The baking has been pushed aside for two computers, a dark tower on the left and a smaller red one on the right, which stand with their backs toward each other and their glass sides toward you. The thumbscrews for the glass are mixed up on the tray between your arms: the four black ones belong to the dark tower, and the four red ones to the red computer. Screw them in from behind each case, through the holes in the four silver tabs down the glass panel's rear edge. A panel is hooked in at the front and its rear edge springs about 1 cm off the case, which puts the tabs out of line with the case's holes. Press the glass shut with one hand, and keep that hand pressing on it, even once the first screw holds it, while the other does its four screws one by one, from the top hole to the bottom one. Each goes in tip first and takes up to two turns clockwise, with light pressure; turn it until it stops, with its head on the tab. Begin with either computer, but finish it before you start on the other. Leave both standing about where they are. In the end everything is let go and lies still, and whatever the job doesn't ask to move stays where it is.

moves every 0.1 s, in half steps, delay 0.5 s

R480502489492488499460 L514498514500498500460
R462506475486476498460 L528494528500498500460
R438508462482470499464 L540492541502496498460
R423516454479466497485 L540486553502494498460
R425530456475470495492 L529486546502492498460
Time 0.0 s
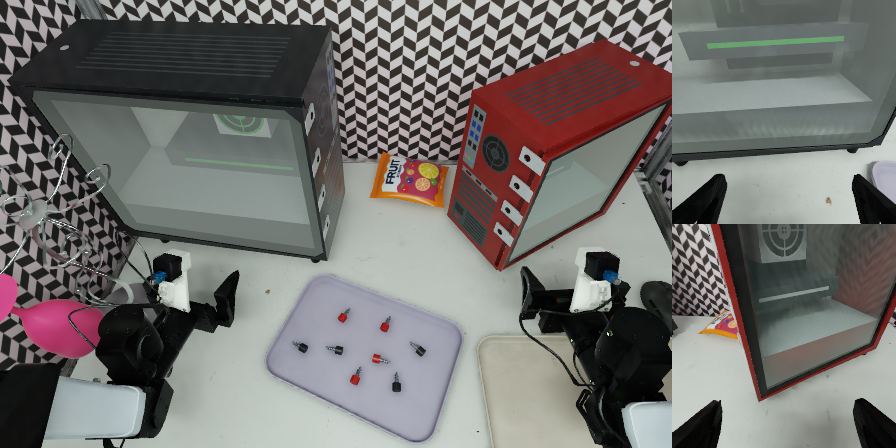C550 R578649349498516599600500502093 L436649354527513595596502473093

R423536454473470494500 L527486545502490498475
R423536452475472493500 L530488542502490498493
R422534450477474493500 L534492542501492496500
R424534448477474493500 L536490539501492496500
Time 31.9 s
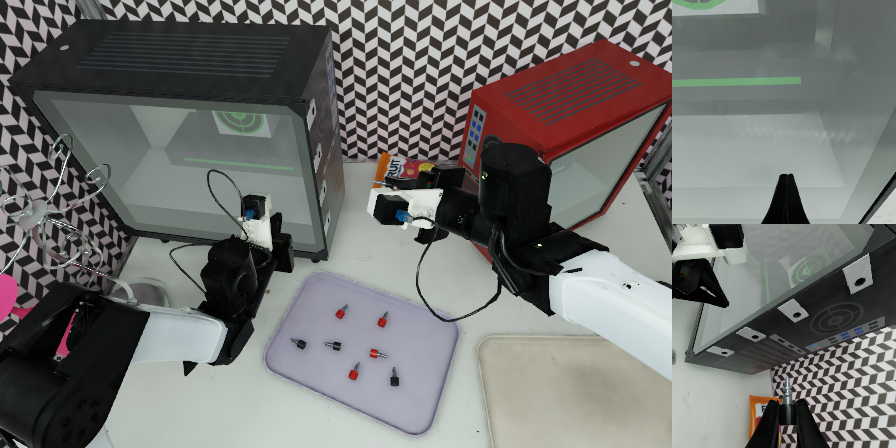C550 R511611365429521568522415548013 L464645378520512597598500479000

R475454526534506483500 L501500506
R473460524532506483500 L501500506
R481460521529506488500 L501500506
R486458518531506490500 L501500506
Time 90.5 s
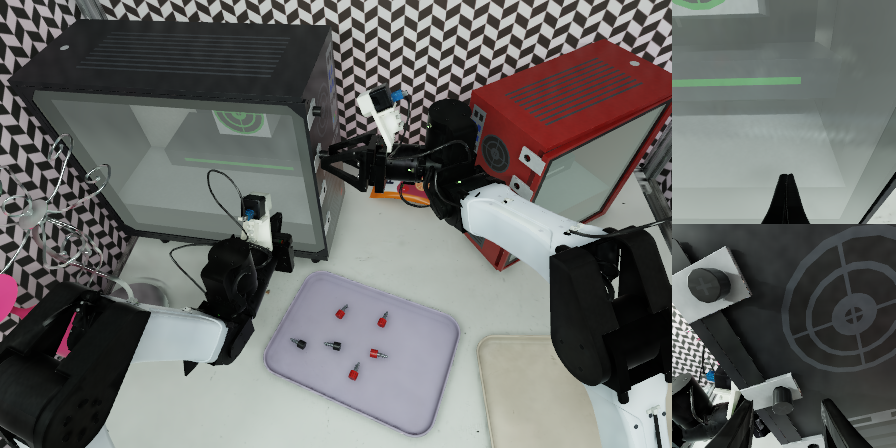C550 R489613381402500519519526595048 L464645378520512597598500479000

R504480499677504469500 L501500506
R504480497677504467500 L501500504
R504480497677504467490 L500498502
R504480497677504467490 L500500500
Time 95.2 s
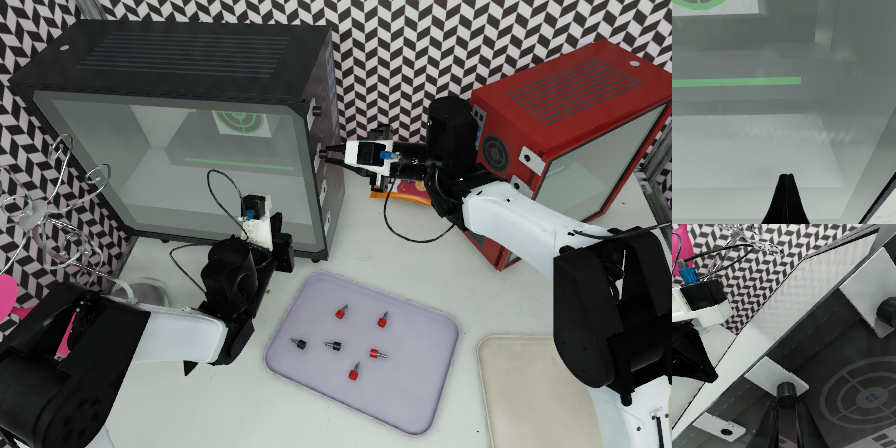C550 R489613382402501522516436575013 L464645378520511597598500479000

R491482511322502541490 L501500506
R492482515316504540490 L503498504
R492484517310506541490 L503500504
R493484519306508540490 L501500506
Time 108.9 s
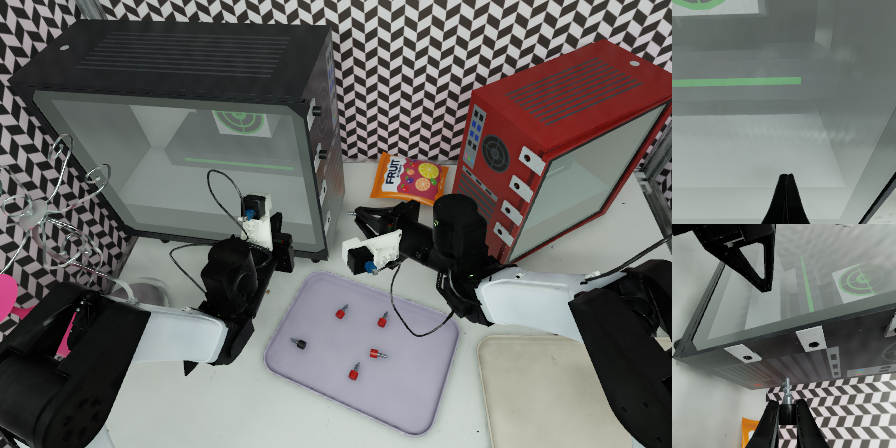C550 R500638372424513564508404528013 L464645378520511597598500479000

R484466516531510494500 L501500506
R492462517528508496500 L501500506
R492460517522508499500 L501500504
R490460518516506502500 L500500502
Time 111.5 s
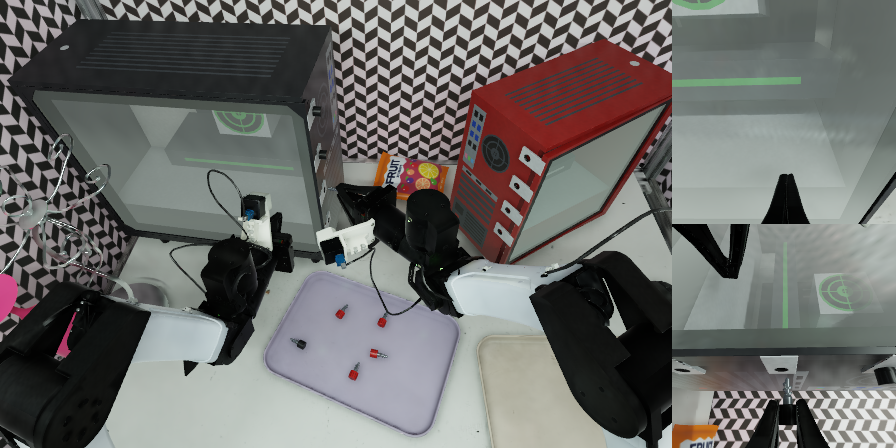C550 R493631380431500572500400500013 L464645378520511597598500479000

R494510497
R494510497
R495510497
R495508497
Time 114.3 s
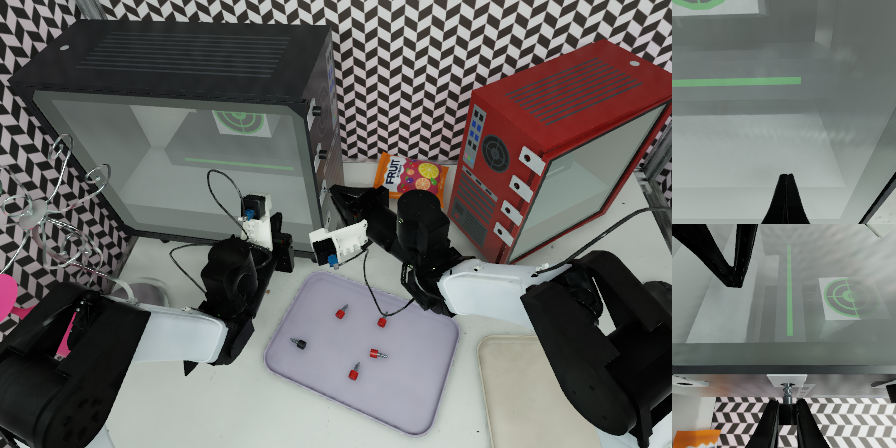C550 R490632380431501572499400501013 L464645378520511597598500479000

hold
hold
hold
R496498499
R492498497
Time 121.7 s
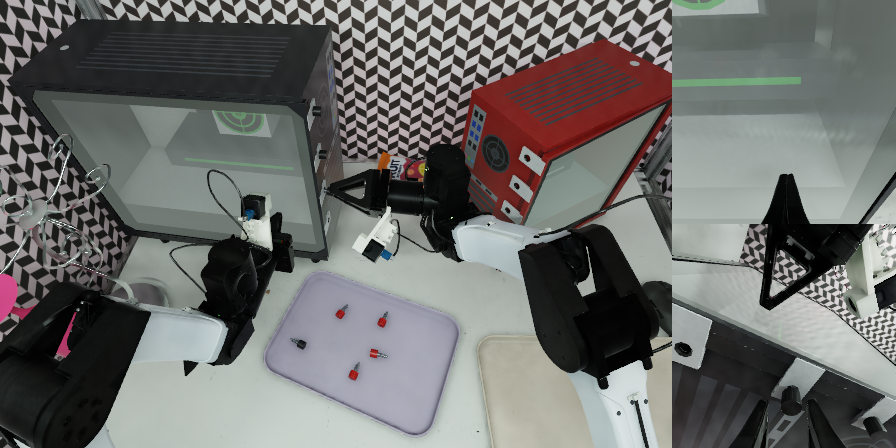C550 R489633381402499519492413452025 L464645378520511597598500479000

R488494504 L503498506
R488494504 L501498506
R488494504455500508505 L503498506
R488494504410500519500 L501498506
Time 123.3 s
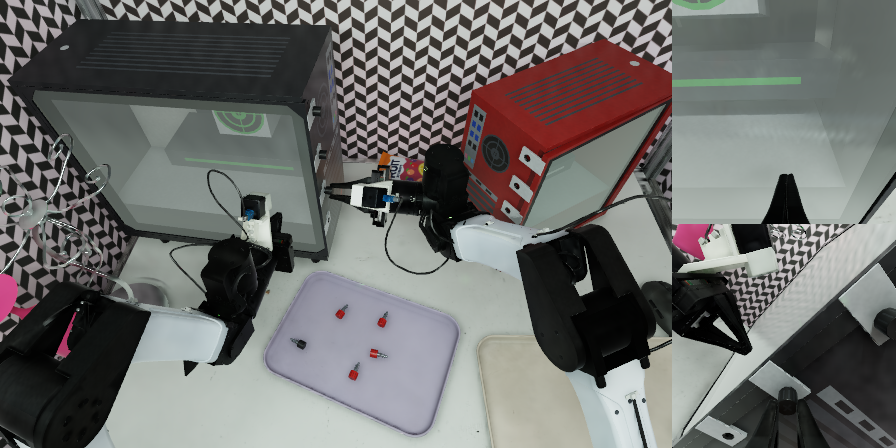C550 R489633381402499519515436575013 L464645378520511597598500479000

R493490509337502531500 L503498506
R493490509337502531500 L503498506
R493492511337502531500 L501498506
R493492511337504531500 L501498506
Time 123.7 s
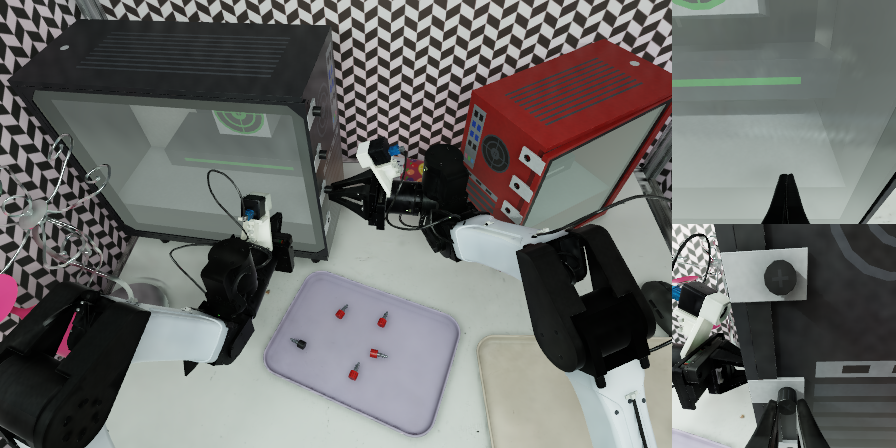C550 R489633381402499518518511598013 L464645378520511597598500479000

R493492511335504531500 L503498506
R494494513331504532500 L503498506
R494494513366504525500 L503498506
R494496513400506518500 L501498506
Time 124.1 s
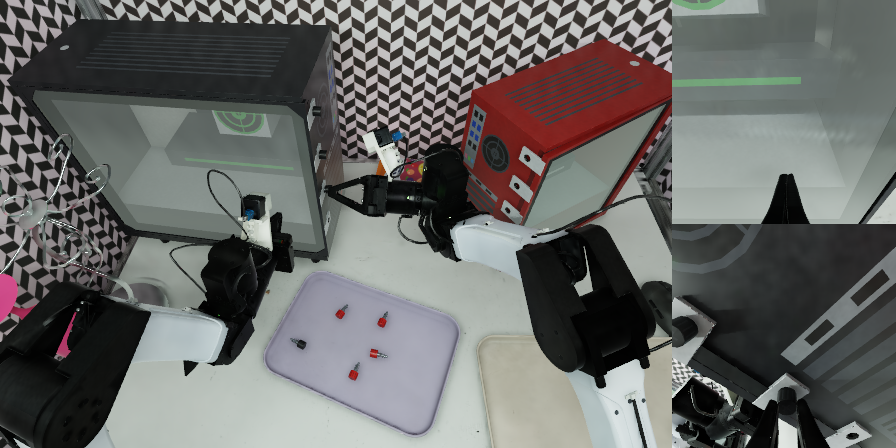C550 R489633381402500517510579561013 L464645378520511597598500479000

R496498513439506511524 L501498506
R498498512466506505524 L503498506
R497496510529506494527 L503498506
R497492508587506484512 L501498506
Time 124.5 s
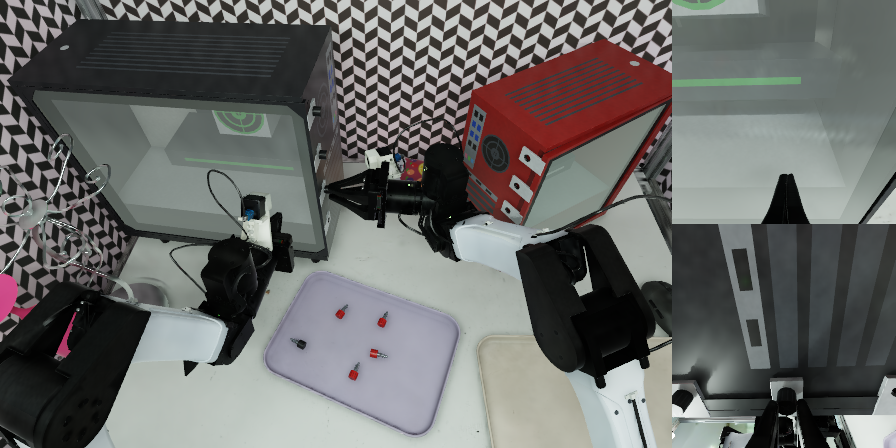C550 R488632380401499516498599489013 L464645378520511597598500479000

R499490506632506475506 L501500506
R499488506656506472500 L501498506
R499488504667504468500 L503498506
R499488504673504468500 L503498506
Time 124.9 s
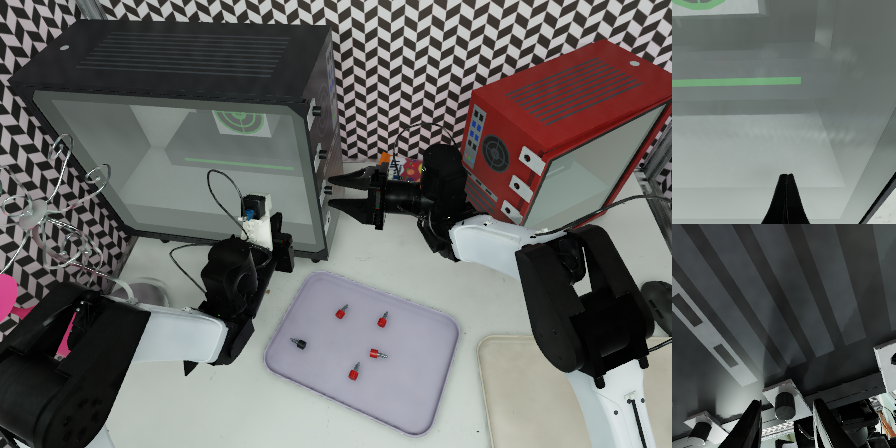C550 R488633381402500518493590458039 L464645378520511597598500479000

R499488504675504467500 L501498506
R498486502677504467500 L501498506
R499486504677504467500 L503498506
R499486504679504467500 L503498506
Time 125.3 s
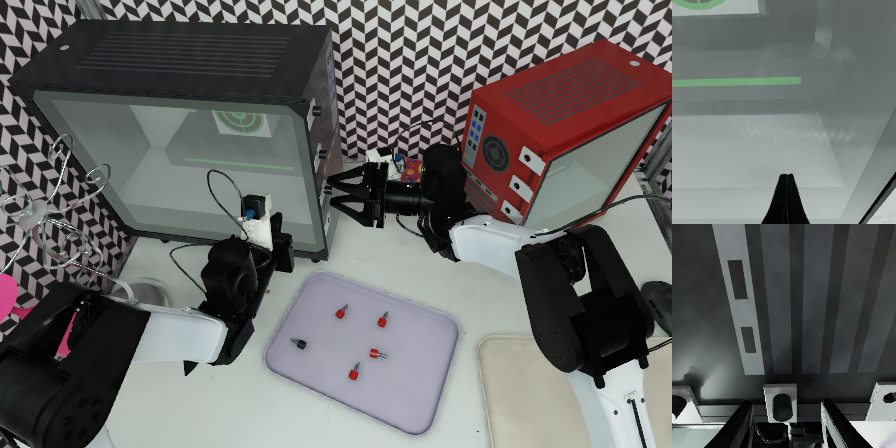C550 R488634381402501519502600509048 L464645378520511597598500479000

R499486504679504467500 L501498506
R498486502677504467500 L501498506
R498486502677504467500 L503498506
R499486504677504467500 L503498506
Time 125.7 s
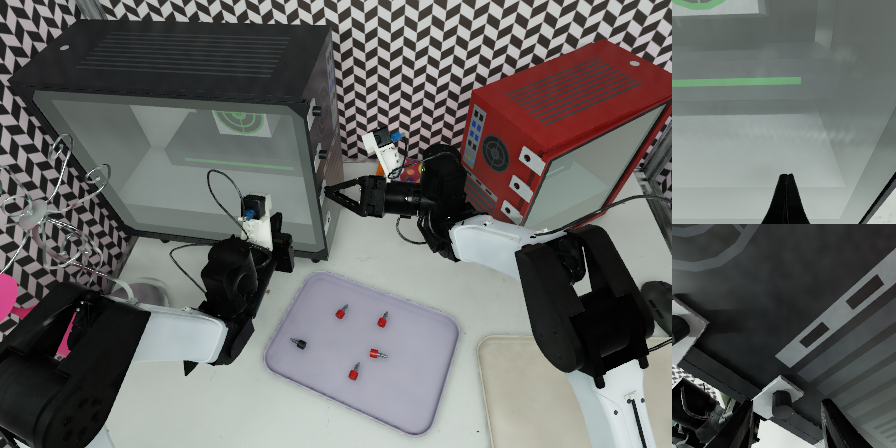C550 R488633381402500520516562577048 L464645378520511597598500479000

R499486504677504467500 L503498506
R498486502677504467500 L503498506
R498486502675504467500 L501498506
R498486502675504467500 L503498506
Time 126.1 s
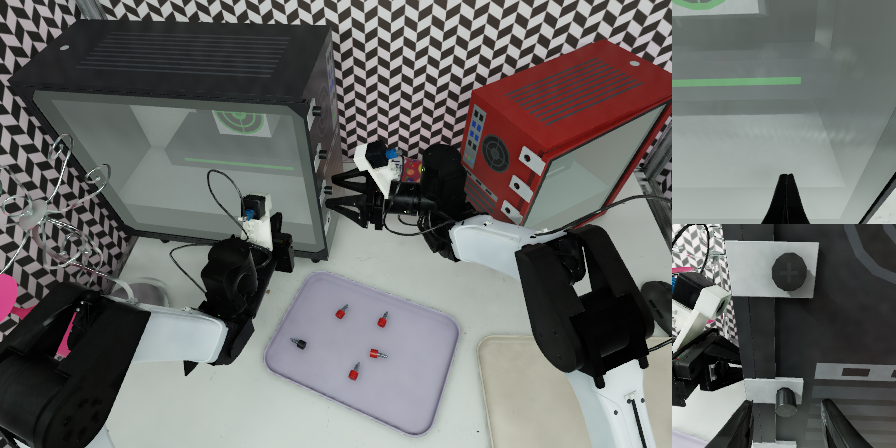C550 R488633381402500520520484597048 L464645378520511597598500479000

R498486502675504467490 L500498502
R498486502675504467490 L500498500
R498486502630504478495
R498486502583502486500
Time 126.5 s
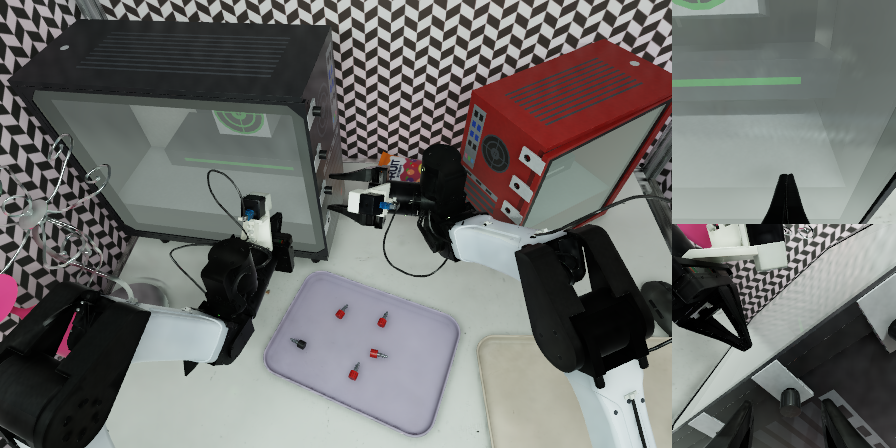C550 R488633381402499519511416553048 L464645378520511597598500479000

R498486502546502494500
R498488502528502496500
R498488502518502499500
R498488502512502500500
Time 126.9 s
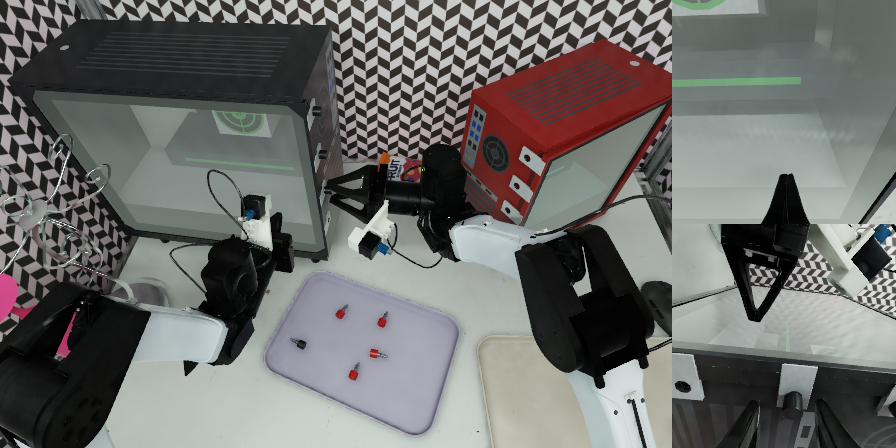C550 R488633381402499518497403478039 L464645378520511597598500479000

R498488502508502501500
R498490502
R500490502
R500492502
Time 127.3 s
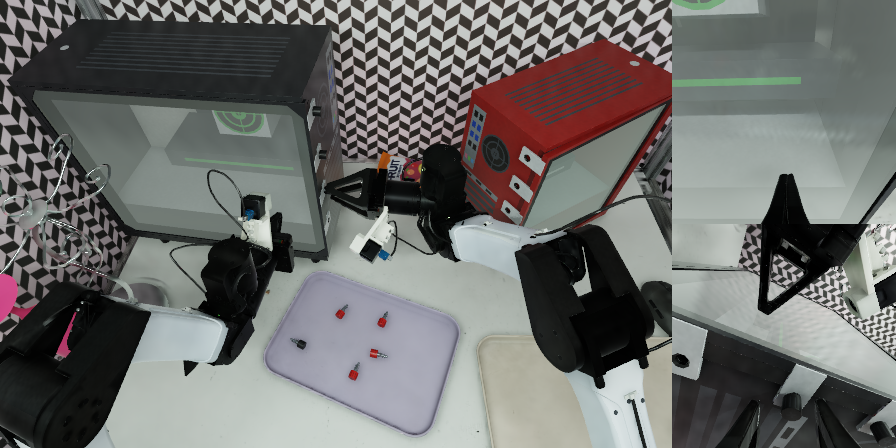C550 R488633381402499518492411456039 L464645378520511597598500479000

R500492500
R500494500
R500496500
R500496500
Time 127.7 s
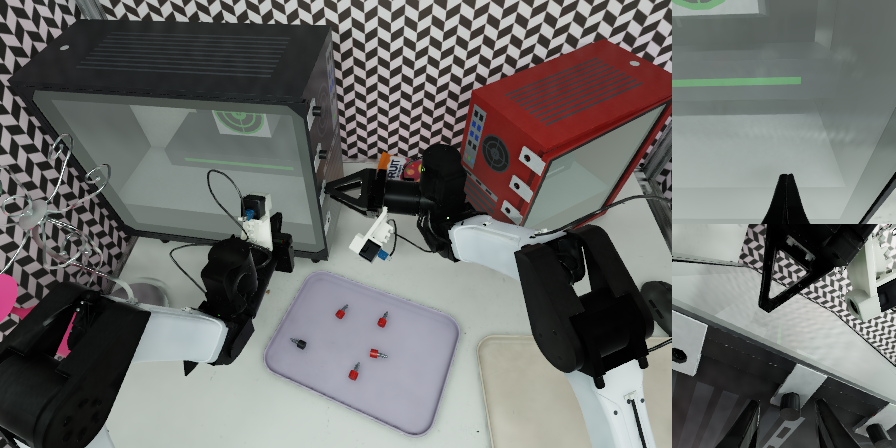C550 R488633381402499519492413452039 L464645378520511597598500479000

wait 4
R500498500498500500468 L501500504
R498498500498498500468 L501500506
R498498500500500500485 L501498506
R496498501500500500494 L501498506
R496498501455498508494 L501500506
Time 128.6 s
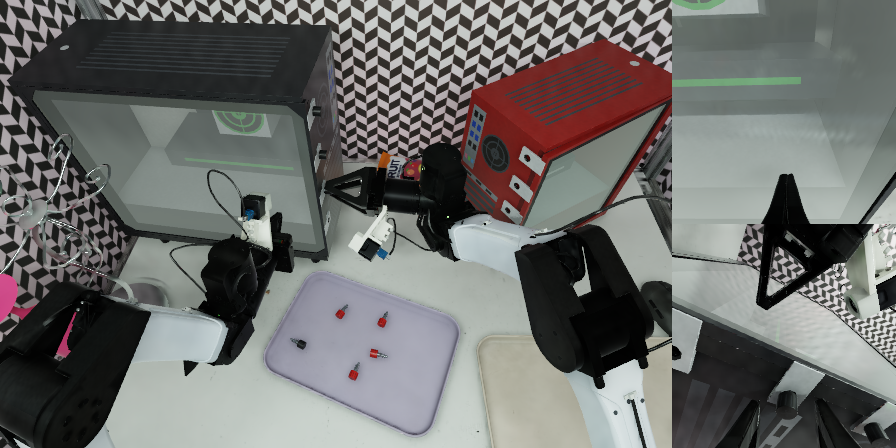C550 R488632381402498519492413451039 L464645378520511597598500479000

R496498501410498519494 L501498506
R496498501372496526490 L501500506
R498498500355496529490 L501498506
R498496500347496532490 L501498506
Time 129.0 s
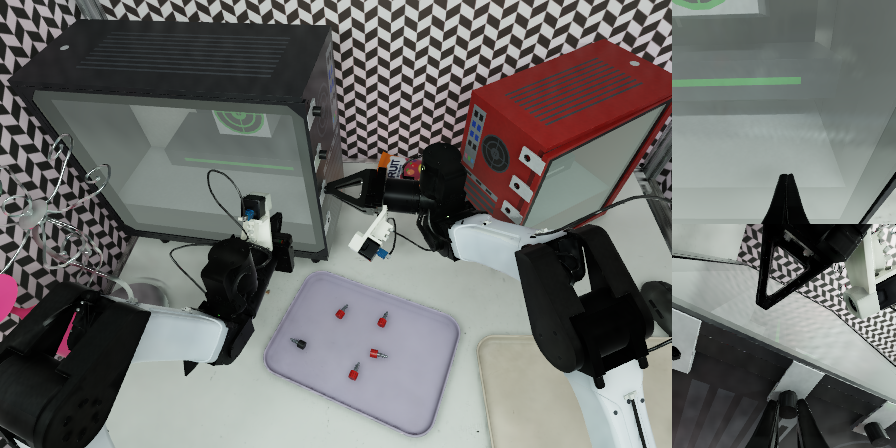C550 R488632381402498519492413452013 L464645378520511597598500479000

R498496500343496532490 L501498506
R498494500341496534490 L501500506
R498492500341498534490 L501500506
R498492500339498535490 L501498506
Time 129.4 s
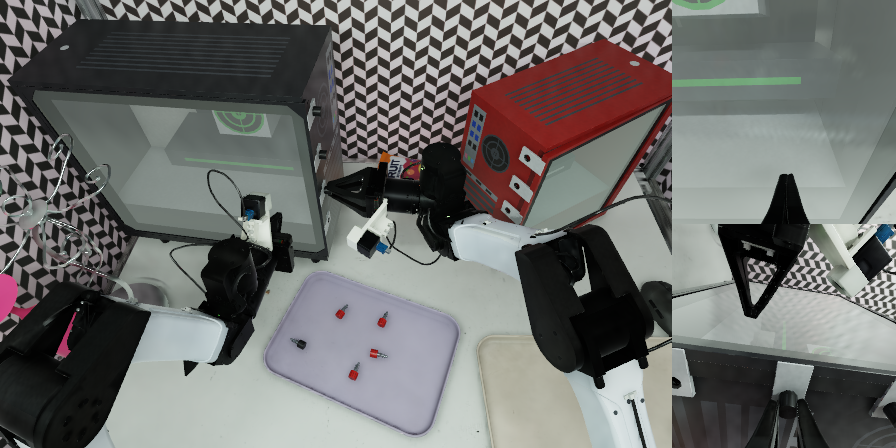C550 R488632381402499519499400490013 L464645378520511597598500479000

R498490502339498535490 L501498506
R498490502341500534490 L501500506
R499490504341500534490 L501500506
R499490506339502535490 L501500506
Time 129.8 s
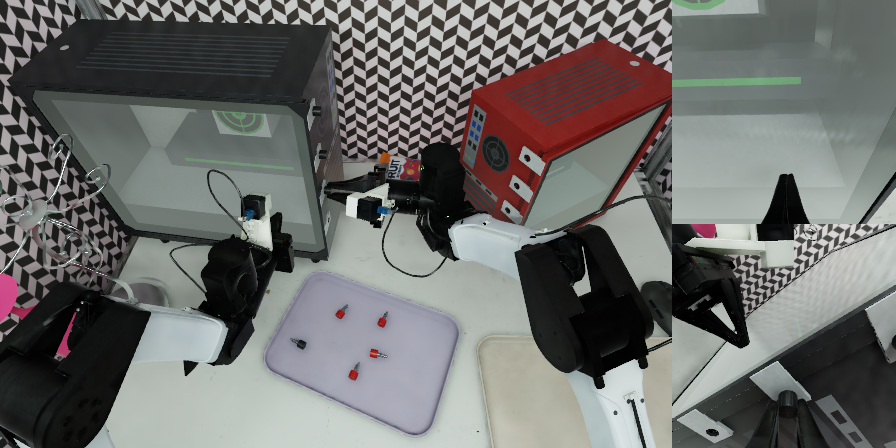C550 R488633381402499520513423562013 L464645378520511597598500479000

R499488508339502535490 L501500506
R499490508337502533490 L501500506
R499490510329502534490 L501498506
R499490510321504535490 L501498506
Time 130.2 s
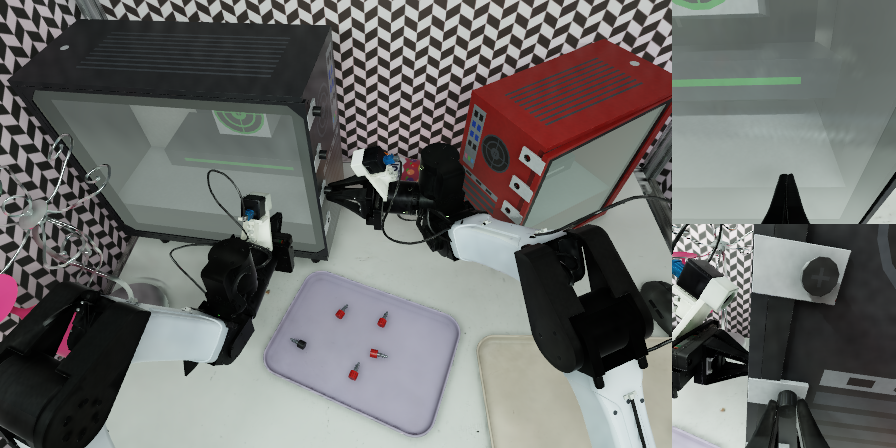C550 R488633381402500519518492598013 L464645378520511597598500479000

R500492512315504536490 L501498506
R500492512311504537490 L501500506
R500494514307504535490 L501500506
R500494514337506531490 L501498506
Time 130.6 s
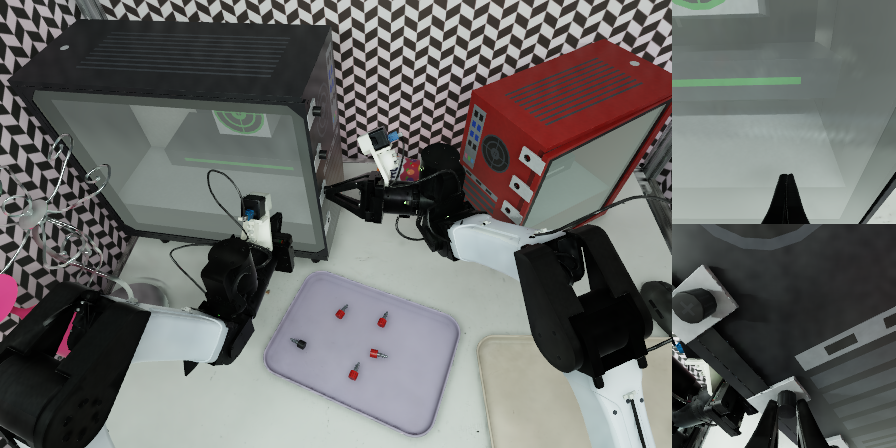C550 R488633381402500517514559580014 L464645378520511597598500479000

R500496514366506525490 L501500506
R502496516407508517524 L501498504
R504498516439508511524 L500498500
R504500514464508505518
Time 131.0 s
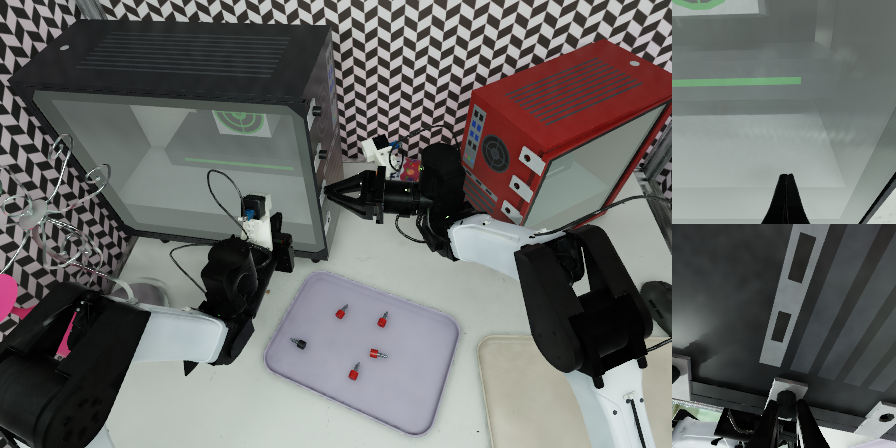C550 R487633380401500516504598522013 L464645378520511597598500479000

R503500508484504502500
R503498504494502501500
R502498502
hold
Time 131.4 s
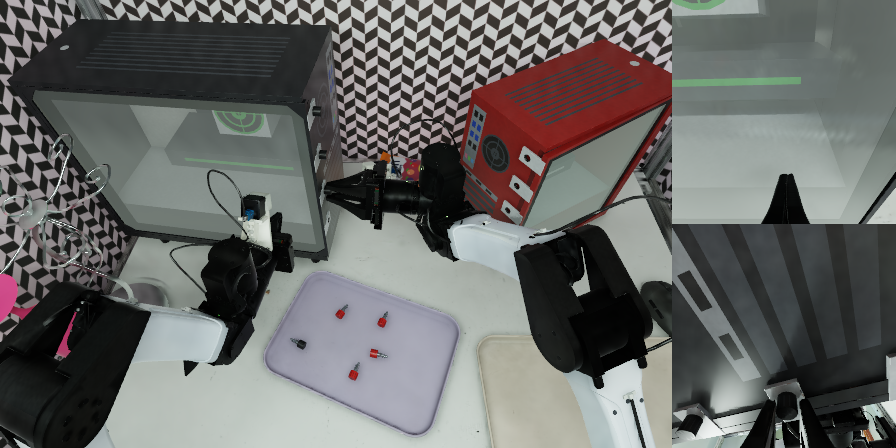C550 R487632381401500517494594466027 L464645378520511597598500479000

hold
hold
R502498502547502491509 L501500504
R502498502593502483509 L501500506
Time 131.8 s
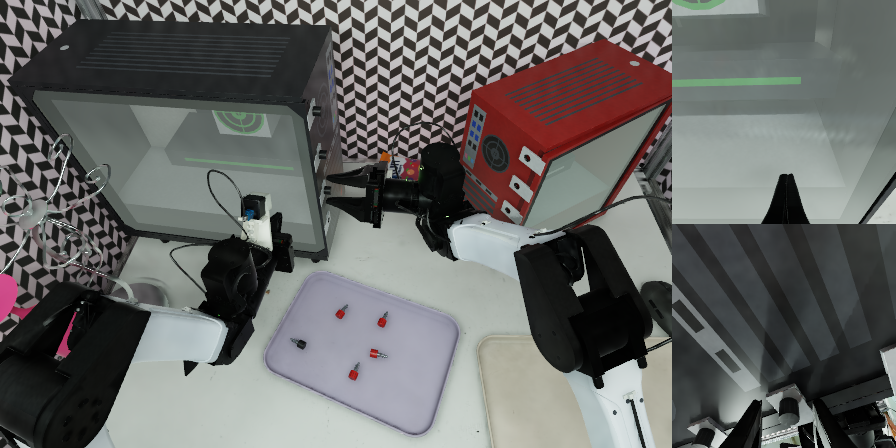C550 R488633382402500519491589455036 L464645378520511597598500479000

R504498499632504473500 L501500506
R504498499653504470500 L501500506
R525500494628504466494 L501500506
R547502489600506464494 L501500506
R549514461574508463500 L501500506
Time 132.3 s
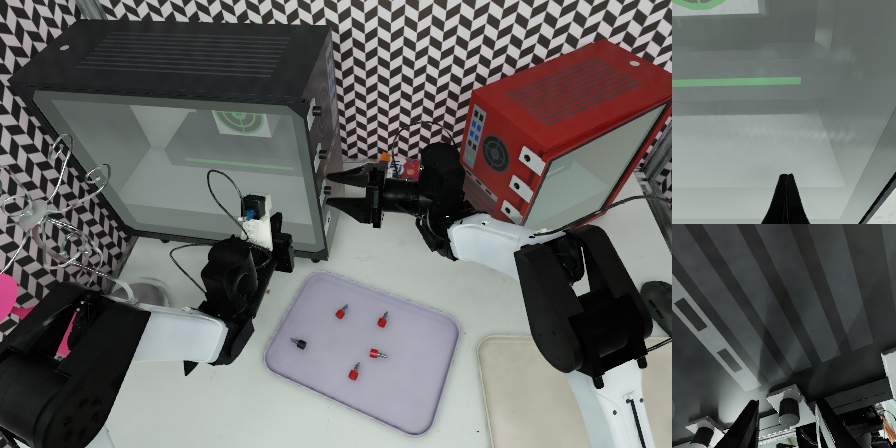C550 R488633382402500519493593463042 L464645378520511597598500479000

R544516439559508463500 L501500506
R530514443546506471500 L501500506
R510524442542506472500 L501500506
R493536434540504470500 L501500506
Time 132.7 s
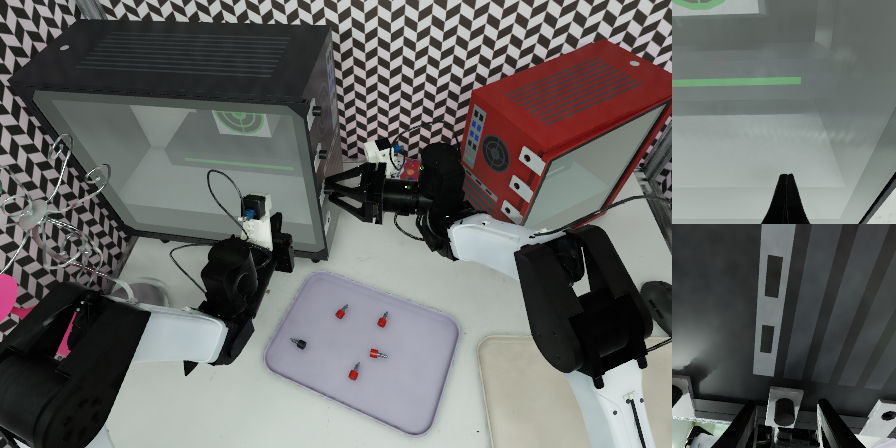C550 R488633381402502520506597522041 L464645378520511597598500479000

R485540434535504473500 L501498506
R478536428534502471500 L501498506
R480530432538502470500 L501500506
R487526439535502473500 L501500506
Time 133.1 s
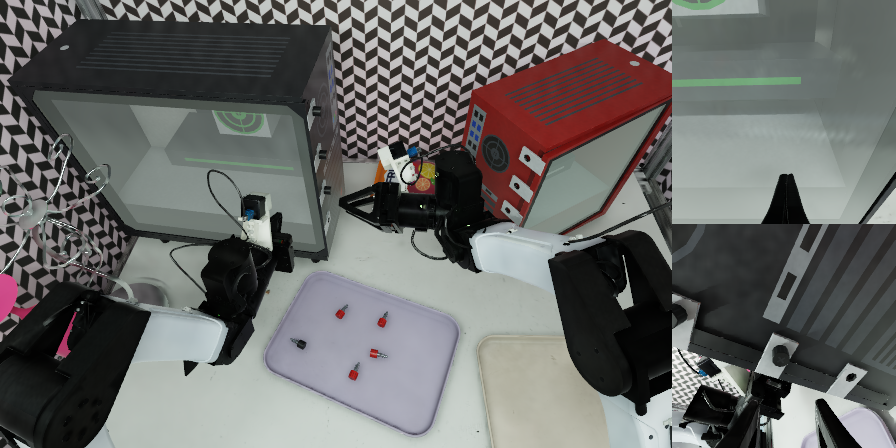C550 R495636374404511526523586546039 L464645378520511597598500479000

R483528438534502471500 L501500506
R483534436534502469500 L501500506
R486534441530502471500 L501500506
R483536438530500470500 L501500506
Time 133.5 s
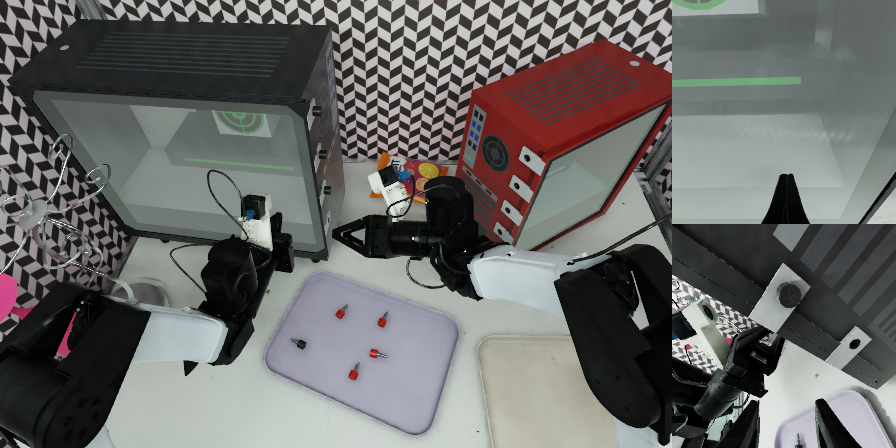C550 R491643363407521529534574557039 L464645378520511597598500479000

R483538440532500467500 L501500506
R488536443528500470500 L501500506
R485540439528498468500 L501500506
R486544441529498466500 L501498506
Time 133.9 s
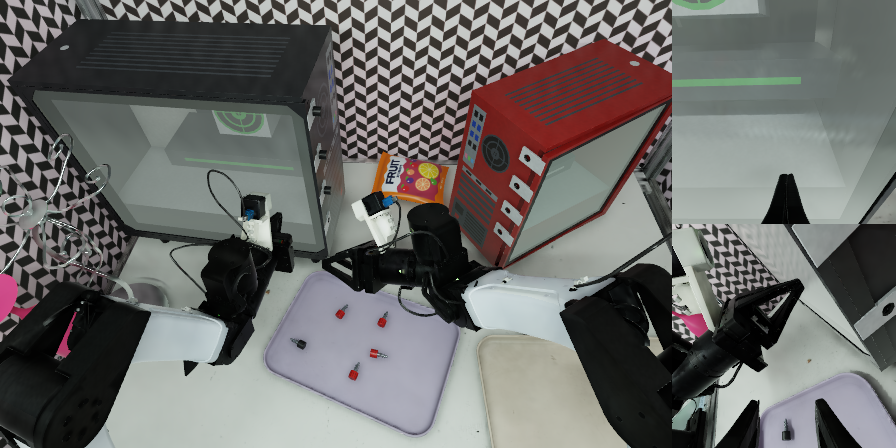C550 R487648353410529533544560567039 L464645378520511597598500479000

R489540447526498468500 L501500506
R489544451526496468500 L501500506
R492544461524496468500 L501500506
R495544466522496471500 L501500506
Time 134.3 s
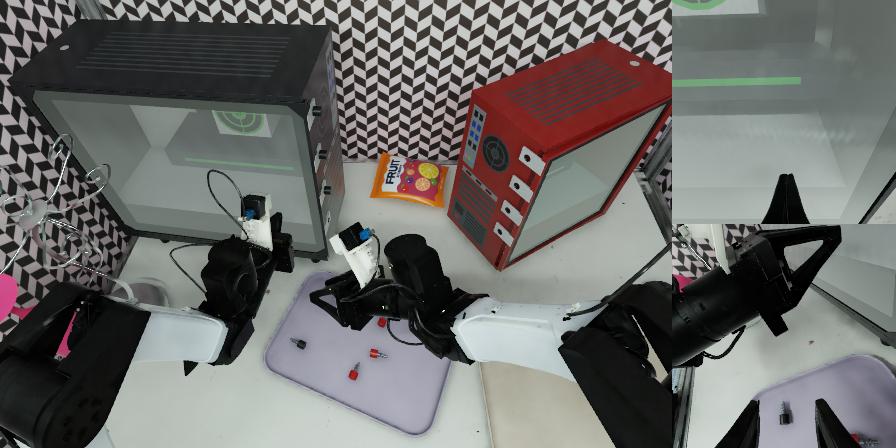C550 R482653343415538535550543575039 L464645378520511597598500479000

R500538474517496475500 L501500506
R504544485515496476500 L501500506
R505550493512496474500 L501500506
R503552494510494472500 L501500506
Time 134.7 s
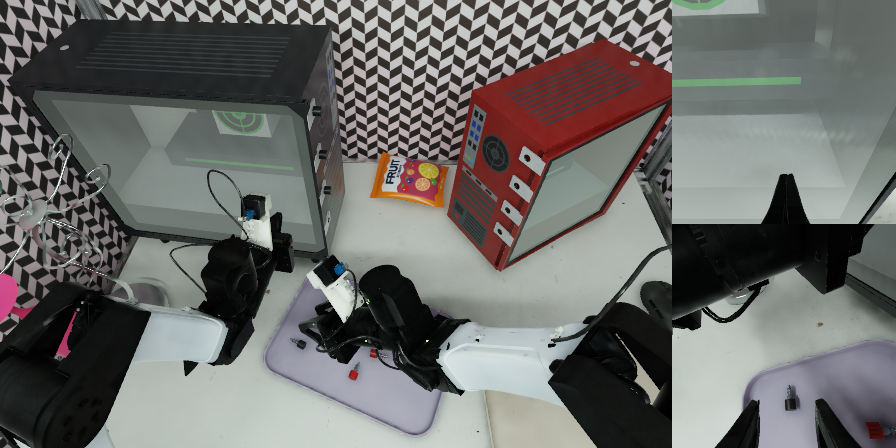C550 R478660334420546538553526581039 L464645378520511597598500479000

R499552494509494475500 L501500506
R497542494507494479500 L501500506
R499532496506494485500 L501500506
R500532498503496490500 L501498504
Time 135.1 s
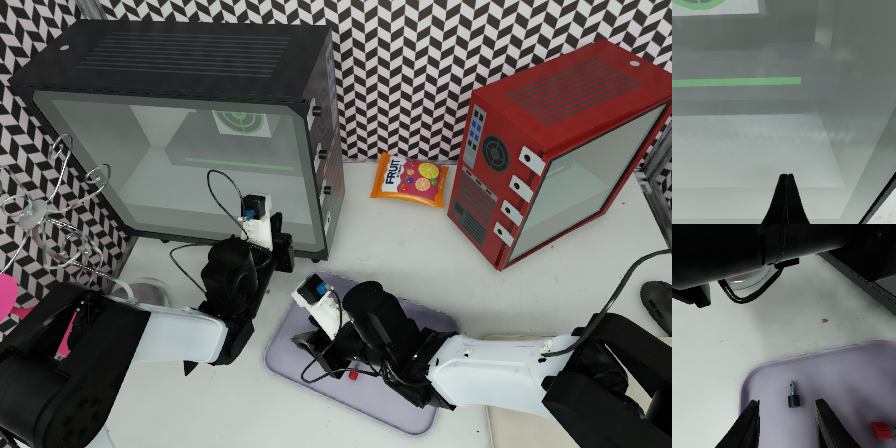C550 R476662331424550541554512584039 L464645378520511597598500479000

R498532498501496492500 L500500502
R496534499499498494500 L500500500
R495528497
R497522496
